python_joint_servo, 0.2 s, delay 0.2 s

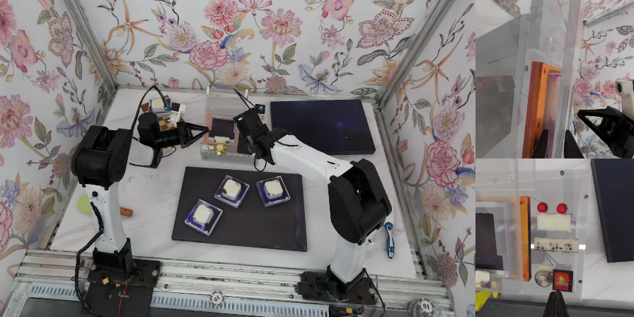R joints 41 105 80 -28 19 35, 396 -40 136, 64 11 -76, 2 -99 -12, 0. L joints -4 121 54 59 62 -61, 444 123 121, 40 -92 -7, -32 -21 92, 16. Camera -149 -29 865, 55 4 -83, 7 -100 1
right.servo_j([0.710, 1.836, 1.397, -0.494, 0.339, 0.615])
right.gripper.move(0.000)
left.servo_j([-0.073, 2.120, 0.944, 1.024, 1.088, -1.060])
left.gripper.move(0.016)

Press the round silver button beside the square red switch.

right.servo_j([0.742, 1.960, 1.530, -0.589, 0.365, 0.682])
left.servo_j([-0.065, 2.175, 0.966, 1.059, 1.083, -1.041])
left.gripper.move(0.015)
